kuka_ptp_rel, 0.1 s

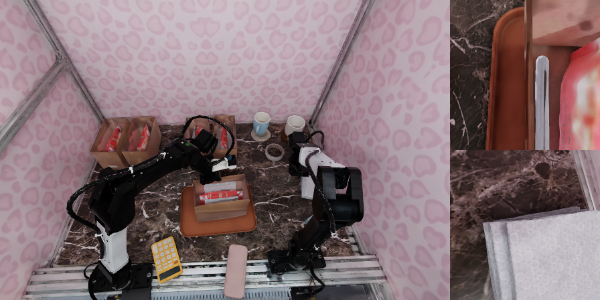R joints -7 93 59 -40 28 11, 317 -428 87, 15 -49 -86, -39 -82 41, 0. L joints -43 112 93 -49 21 40, 295 -49 133, 0 -48 -88, -100 -5 3, 3. Camera -137 -26 881, 61 -7 -79, -10 -100 1

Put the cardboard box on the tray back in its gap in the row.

L: PTP_REL {A1 0.16, A2 0.20, A3 1.51, A4 -1.60, A5 -0.23, A6 0.02}
L: GRIP(2.4)
